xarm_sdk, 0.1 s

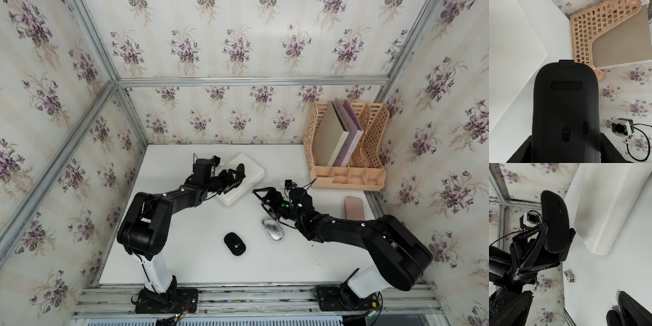R 317 -18 151, 58 74 -33, -8 -36 -93, 84. L 411 62 143, 43 -81 -39, -7 -46 88, 56. Camera -127 49 895, 64 -1 -77, -1 -100 0
right.set_servo_cartesian([317.1, -17.5, 150.6, -109.6, -8.6, -34.8])
right.set_gripper_position(793)
left.set_servo_cartesian([410.6, 61.7, 143.5, 113.8, -14.9, 21.5])
left.set_gripper_position(527)

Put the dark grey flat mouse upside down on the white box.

right.set_servo_cartesian([307.7, -30.5, 124.2, -123.5, -17.3, -28.7])
right.set_gripper_position(802)
left.set_servo_cartesian([423.9, 68.5, 121.2, 127.3, -24.0, 17.3])
left.set_gripper_position(374)
